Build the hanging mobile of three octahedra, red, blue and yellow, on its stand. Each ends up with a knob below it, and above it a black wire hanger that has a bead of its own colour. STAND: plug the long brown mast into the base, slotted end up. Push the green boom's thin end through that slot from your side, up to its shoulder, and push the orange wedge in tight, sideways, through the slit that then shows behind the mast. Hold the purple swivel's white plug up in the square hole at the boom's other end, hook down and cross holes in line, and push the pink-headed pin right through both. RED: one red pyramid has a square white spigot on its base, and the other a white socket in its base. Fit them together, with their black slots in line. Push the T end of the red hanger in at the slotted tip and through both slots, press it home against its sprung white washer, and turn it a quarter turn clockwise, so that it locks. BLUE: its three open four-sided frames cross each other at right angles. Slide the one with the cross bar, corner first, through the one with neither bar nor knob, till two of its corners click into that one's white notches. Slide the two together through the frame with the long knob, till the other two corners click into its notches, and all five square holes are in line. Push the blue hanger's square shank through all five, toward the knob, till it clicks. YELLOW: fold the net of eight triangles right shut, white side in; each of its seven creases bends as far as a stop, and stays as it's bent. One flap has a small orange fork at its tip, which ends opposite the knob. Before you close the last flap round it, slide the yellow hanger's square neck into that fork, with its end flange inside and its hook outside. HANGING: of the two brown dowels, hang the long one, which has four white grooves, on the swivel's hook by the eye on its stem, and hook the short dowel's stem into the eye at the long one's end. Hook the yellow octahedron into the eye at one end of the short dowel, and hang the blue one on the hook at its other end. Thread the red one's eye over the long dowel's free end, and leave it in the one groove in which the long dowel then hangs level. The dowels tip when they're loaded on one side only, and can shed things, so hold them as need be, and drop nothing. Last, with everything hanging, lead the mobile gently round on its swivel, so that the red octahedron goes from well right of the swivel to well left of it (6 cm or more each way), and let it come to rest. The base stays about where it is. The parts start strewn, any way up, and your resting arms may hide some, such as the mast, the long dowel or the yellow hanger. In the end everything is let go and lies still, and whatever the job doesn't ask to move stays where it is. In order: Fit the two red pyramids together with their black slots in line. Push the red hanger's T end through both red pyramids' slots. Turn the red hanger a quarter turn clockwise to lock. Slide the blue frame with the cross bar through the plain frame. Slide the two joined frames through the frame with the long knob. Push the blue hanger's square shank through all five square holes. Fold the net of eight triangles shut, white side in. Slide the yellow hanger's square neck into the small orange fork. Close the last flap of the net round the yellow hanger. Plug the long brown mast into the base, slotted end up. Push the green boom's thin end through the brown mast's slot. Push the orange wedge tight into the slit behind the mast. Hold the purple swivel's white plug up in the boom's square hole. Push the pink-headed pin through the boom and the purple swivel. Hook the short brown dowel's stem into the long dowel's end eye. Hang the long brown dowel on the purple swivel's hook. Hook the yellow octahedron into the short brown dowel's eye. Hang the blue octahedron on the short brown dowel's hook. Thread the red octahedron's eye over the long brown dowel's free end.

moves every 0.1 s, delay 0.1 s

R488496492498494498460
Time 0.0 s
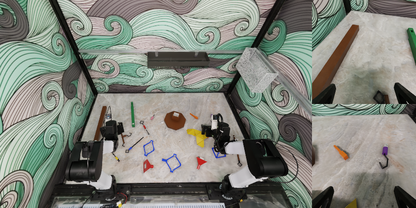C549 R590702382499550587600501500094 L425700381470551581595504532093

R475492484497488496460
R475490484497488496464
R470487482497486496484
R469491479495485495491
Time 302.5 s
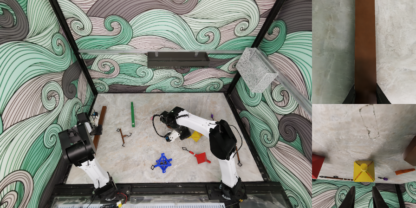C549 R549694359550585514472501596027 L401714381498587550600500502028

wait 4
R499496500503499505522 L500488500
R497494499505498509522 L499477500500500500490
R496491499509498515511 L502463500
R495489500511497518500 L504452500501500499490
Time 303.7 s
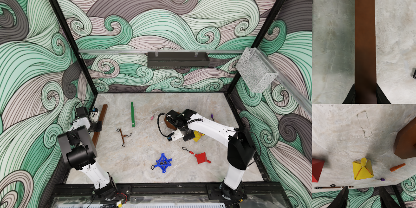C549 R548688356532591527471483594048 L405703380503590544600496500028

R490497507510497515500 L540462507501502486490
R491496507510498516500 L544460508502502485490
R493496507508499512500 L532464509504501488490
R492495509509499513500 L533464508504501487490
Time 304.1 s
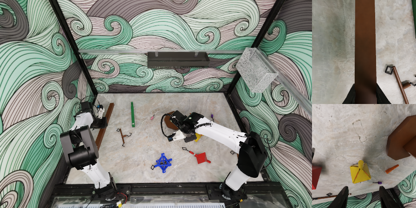C549 R547687356519592534471472592048 L416698380514591539599485498028

R492496509509498513500 L536463507503501486490
R493495507510498515500 L542459509503502484490
R492491509511498516500 L549458510502503483490
R490490510512498517500 L549459509502503482490
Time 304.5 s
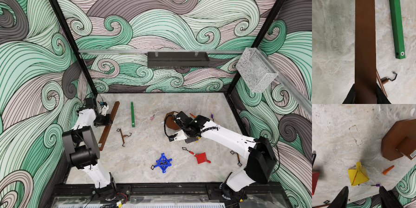C549 R546685355509591540473464589048 L426692381525590535597475497028

R489490510512498517500 L549462507500502481490
R490494511510499513500 L535471505501501485490
R489492511510499514500 L536472504500501484490
R489491512511499515500 L538473504499502483490
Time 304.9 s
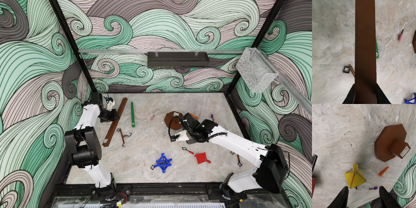C549 R545683355498588547476454586048 L439685383536587533593464494028

R491490510512499517500 L546469507498503482490
R491489511510499514500 L537473507500502485490
R489488512511499514500 L538473505499502484490
R488488512512498515500 L539472503498502482490
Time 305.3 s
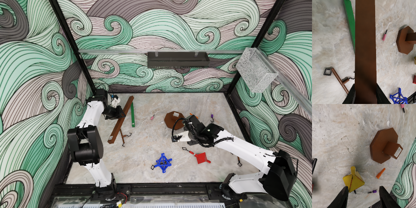C549 R544682354489585552480447582048 L449680384546584528589454493028

R490488511513498517500 L545468506498502481490
R491487511511499514500 L537472505500502484490
R488483513512499516500 L539471503499503483490
R487483513512499517500 L540470503498502482490
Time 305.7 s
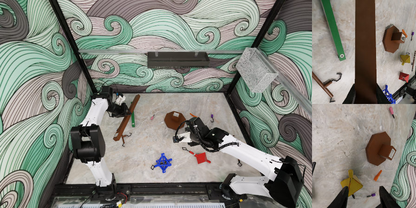C549 R544680354480580557484440578048 L459675384555580524583445494028

R489484511513499518500 L545466504497503480490
R488481511515499520500 L551467497494504480490
R487478512516498521500 L551469490491505480490
R487477512515499520500 L544474487490504482490
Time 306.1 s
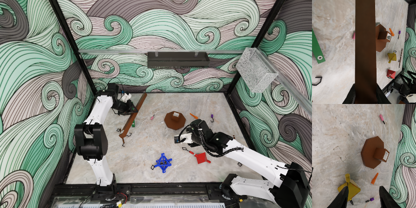C549 R543679353471573562490433574048 L471670385564574518576435495028

R487475513515499521500 L542476482488504482490
R486473512516499522500 L542477478486505483490
R488475511515499521500 L539477479486505484490
R488472511516499522500 L542477477485505484490
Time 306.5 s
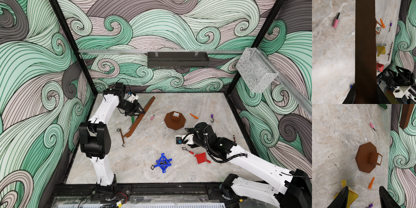C549 R541677353461563567498426568048 L482668380572569506570428500028

R488469511517499524500 L543477475484505483490
R489470510516499522500 L539477477485504484490
R489468510516499523500 L540476476484504483490
R489465510517498524500 L541475476483504483490
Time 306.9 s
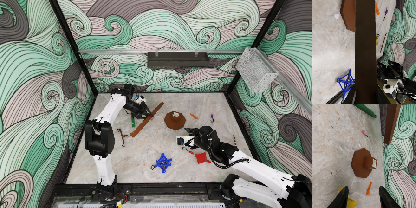C549 R540676353452552571507421562048 L494666373577564492564424508028

R490467509517499523500 L538475478484504483490
R491465507517498523500 L540474477483505483490
R491462506518498524500 L541473476482505483490
R492462506518498523500 L537474478484504483490
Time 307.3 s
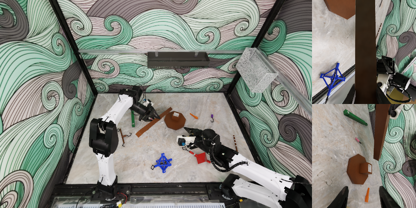C549 R538674354445539574516418556048 L504665366580556479559421516028

R493462506517499523500 L536474478484503484490
R494462505517499522500 L531474481485503484490
R495464505516499520500 L528477484485502485490
R496467504514499518500 L524479486486502486490
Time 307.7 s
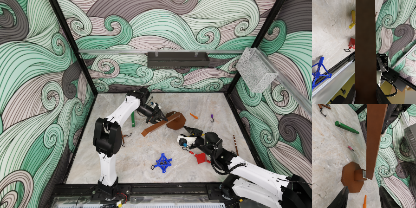C549 R536671354440525576526417549048 L514662360583547470554419523028

R497468503513499517500 L520481488488502487490
R498470502512499515500 L517482489489502487490
R499473501511499514500 L515483490490502488490
R499475501510499513500 L513484491491501489490
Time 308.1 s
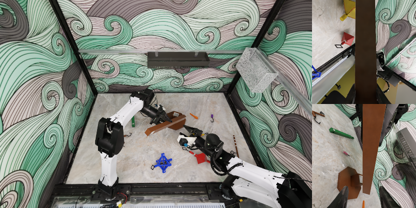C549 R535668354438516576532417545048 L519661357584541465551419529028

R499476501510499512500 L512484492491501489490
R499476500509499512500 L512484492491502489490
R500477500509499511500 L511481492492502489490
R500478500509499511500 L509482493493502489490
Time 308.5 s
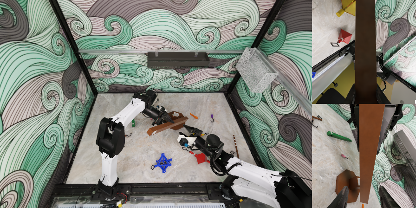C549 R535667354436512576535417543048 L522661356585538463550420532028

R501480500508500509500 L507482495494501490490
R501481500507500509500 L505483496495501491490
R502480500507500508500 L504484496495501491490
R501481500507500508500 L503484495496501491490
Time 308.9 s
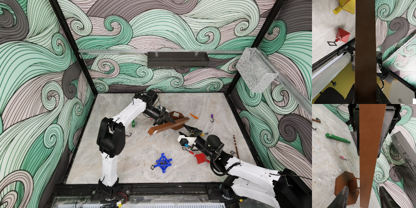C549 R534666354436509576537417542048 L523660355585536462549420534028

R501482500507500507500 L503484495496501491490
R501484501506500505500 L503485495496501492490
R501486501505500504500 L502486496497501493490
R501490501503500503500 L501488496498501494490
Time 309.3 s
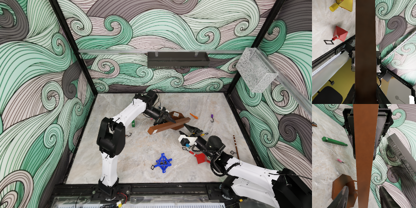C549 R535664354435504576541417539048 L524659355586532461546419536028

R500494500 L501491497499501496490
R500498500 L500494498
L499496498
L499497499
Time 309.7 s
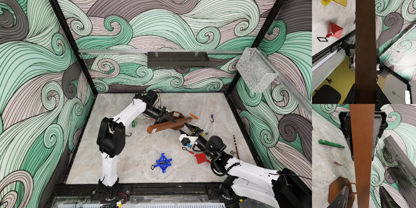C549 R535662354435500576543418537048 L525657354587527460543418537028

L499498499
L499498499
L499498499
L499498499
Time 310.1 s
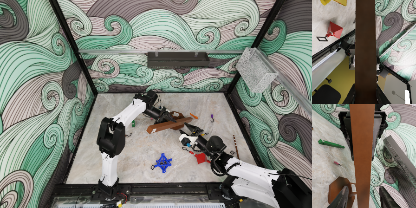C549 R535662354435500576543418537048 L524657354587527460543418538028

L499498500
hold
hold
hold
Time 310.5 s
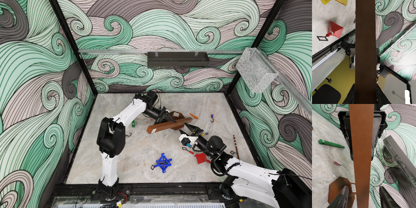C549 R535662354435500576543418537048 L524657354587527459543418538028

hold
hold
hold
hold
R497502506
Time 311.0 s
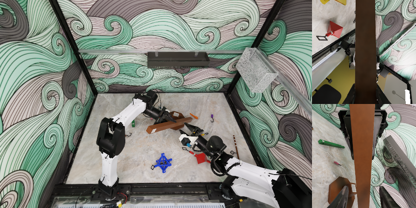C549 R535662354435500576543418537048 L524657354587527459543418537028

R494502512
R494500512
R492489512503500502500
R491480511505500504500
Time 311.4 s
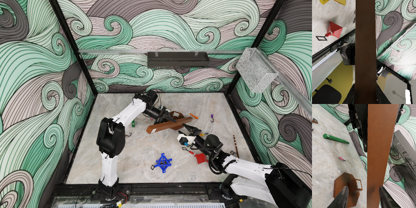C549 R534668357436507577540418541048 L524656354587527459543417537028

R490479512505500504500
R491482511505500504500
R493483508505500504500
R492483508505500504500 L502501498
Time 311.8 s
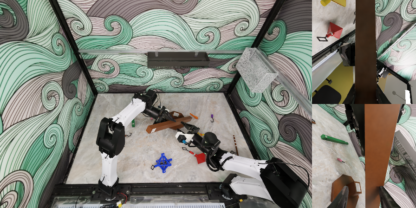C549 R532667360436507577540418541048 L524656355588528460543417537028

R491482508505500504500 L503500497
R490481509505500504500 L503500496
R490480508505500504500 L504499495
R492480506505499504500 L504498493
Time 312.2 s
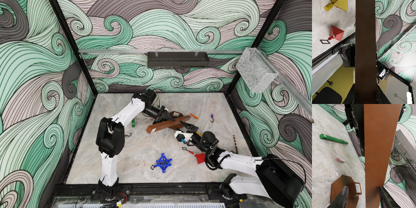C549 R531668361437507577540418541048 L523657356588529462543417536028

R493479505505499504500 L504498492497502499490
R493479504505499504500 L504497491497502499490
R492479504505499504500 L505497491497502499490
R492479504505499504500 L504497491497502499490
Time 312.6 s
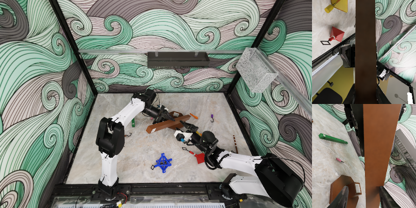C549 R531668362437507577541418540048 L523657357588530463543417535028

R493480503505499504500 L504498491497502499490
R493481502505498504500 L504499490497503499490
R493482502505498504500 L504499490497503499490
R493481502505498504500 L504499490497503499490
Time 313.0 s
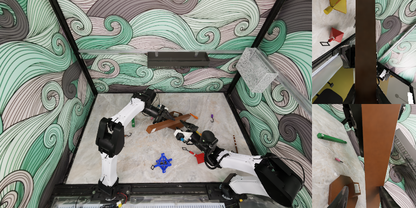C549 R531667362438507578541418540048 L523657357588529463542416534028

R493481501505498503500 L504499490497503499490
R493482501505498503500 L504499490497503499490
R493481501505498503500 L504499490497503499490
R493482501505498503500 L504499490497503499490
R493481501505498503500 L504499490497503499490
R493482501505498503500 L504499490497503499490
R493482501505498503500 L504499490497503499490
R495488503504498502500 L504499490497503499490
R496493504503498501500 L504499490497503499490
R496495504502498501500 L504499490497503499490
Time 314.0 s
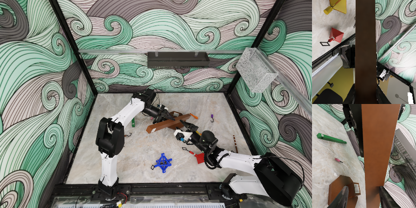C549 R531667363438506578541418540048 L523657357588530463542416534028

R494492504504497501500 L505498490496503499490
R492489506505497502500 L505498489496503499490
R491486508506496502500 L505498489496503499490
R490483509507496502500 L505498488495503498490
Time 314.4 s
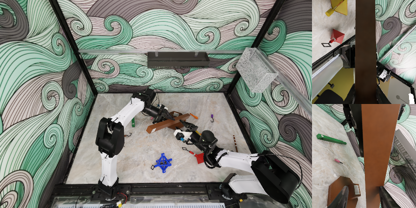C549 R530668363437505577541418540048 L523657358588531464543416534028

R490481509508496502500 L506497487495504498490
R490479508508496503500 L507496485494504498490
R491479506508497503500 L508497483494504498490
R492480504507497502500 L508497482493505498490
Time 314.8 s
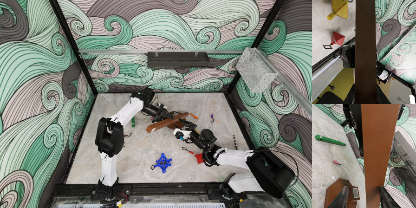C549 R530668365436504576541418539048 L522657360589532466543416533028

R492481503506498502500 L508498481493505498490
R492481502506497502500 L508498480493505498490
R492481503506497502500 L508498480493505498490
R493481503506498502500 L508498480493505498490
R492481502506497502500 L508498480493505498490
R492481502506498502500 L508498480493505498490
R492481503506498502500 L508498480493505498490
R492481503506498502500 L508498480493505498490
R494481503506498502500 L508498480493505498490
R493481503506498502500 L508498480493505498490
R493481503506498502500 L508498480493505498490
R493481503506498502460 L508498480493505498490
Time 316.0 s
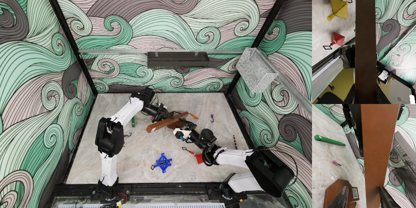C549 R530668366435503576541418538048 L522657360589532466542416533028

R493481503506498502460 L508498480493505498490
R491486501505497501472 L509497480493505497490
R488493497503495499494 L510495480494506496490
R488494497502495499500 L510494481494506495490
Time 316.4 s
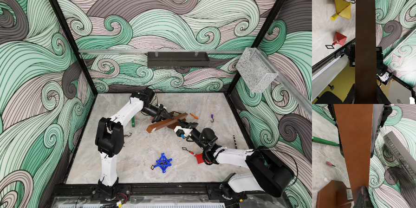C549 R531664368438499578545417534000 L521658360588534467545417534028

R488494497502495499500 L510494481494506495490
R488494497502495499500 L510494481495506495490
R488494497502495499500 L510494482495506495490
R488494497502495499500 L510494482495506495490
R488494497502495499500 L510494482495506495490
R488494497502495499500 L510494482494506495490
R488494497502495499500 L510494482494506495490
R488494497502495499500 L510494482494506495490
R488494497502495499500 L510494482494506495490
R488494497502495499500 L510494482494506495490
R488494497502495499500 L510494482494506495490
R488494497502495499500 L511494482494506495490
R488494497502495499500 L510494482494506495490
R488494497502495499500 L510494482494506495490
R488494497502495499500 L511494482494506495490
R488494497502495499540 L511494482494505495490
R488494497502495499540 L511494482494505495490
R489490498503496500533 L510495481494505496490
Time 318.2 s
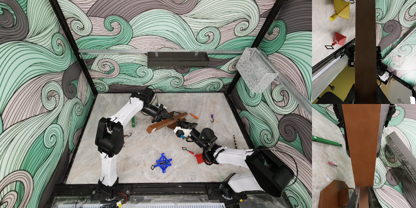C549 R530666367436502577542417537027 L522658360588533467543416532028

R493484500505498502509 L509498479491506497490
R494483501506499502505 L508498479491506498490
R494483501506499502500 L508499478490506498490
R494483501506499502500 L508499479490505498490
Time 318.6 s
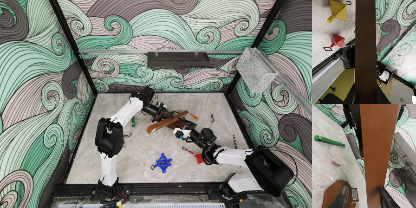C549 R529667366435503576541417539047 L522657360589533468542415530028

R494484501505499502500 L508500479490505498490
R494484501505499502500 L508500478490505498490
R494484501505499502500 L508500479490505498490
R494484501505499502500 L508500479490505498490
R494484501505499502500 L508500479490505498490
R494484501505499502500 L508500479490505498490
R494484501505499502500 L508500479490505498490
R494484501505499502500 L508500479490505498490
R494484501505499502500 L508500479490505498490
R494484501505499502500 L508500479490505498490
R494484501505499502500 L508500479490505498490
R494484501505499502500 L508500479490505498490
R494484501505499502500 L508500479490505498490
R494484501505499502500 L508500479490505498490
R498490496503500501515 L508500479490505498490
R502495491500500500515 L508500479490505498490
